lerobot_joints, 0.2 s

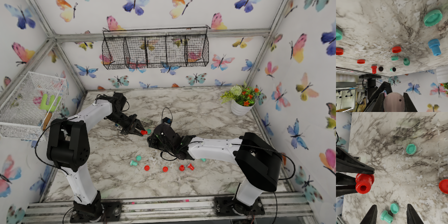R joints 56 98 57 1 6 62, 276 64 114, 52 57 -64, 3 -76 -65, 38. L joints -12 111 84 -65 44 -79, 320 118 122, -16 -66 -73, 93 -35 11, 26. Camera -101 -6 808, 62 -1 -78, -4 -100 -1
{"right_j1.pos": 55.6, "right_j2.pos": 98.3, "right_j3.pos": 56.6, "right_j4.pos": 1.1, "right_j5.pos": 5.8, "right_j6.pos": 61.7, "right_grip.pos": 40, "left_j1.pos": -12.1, "left_j2.pos": 110.8, "left_j3.pos": 84.3, "left_j4.pos": -64.6, "left_j5.pos": 43.7, "left_j6.pos": -79.4, "left_grip.pos": 27}

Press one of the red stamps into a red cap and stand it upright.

{"right_j1.pos": 56.7, "right_j2.pos": 97.0, "right_j3.pos": 53.9, "right_j4.pos": 13.7, "right_j5.pos": 10.1, "right_j6.pos": 67.1, "right_grip.pos": 40, "left_j1.pos": -12.1, "left_j2.pos": 110.8, "left_j3.pos": 84.3, "left_j4.pos": -64.6, "left_j5.pos": 43.7, "left_j6.pos": -79.4, "left_grip.pos": 0}
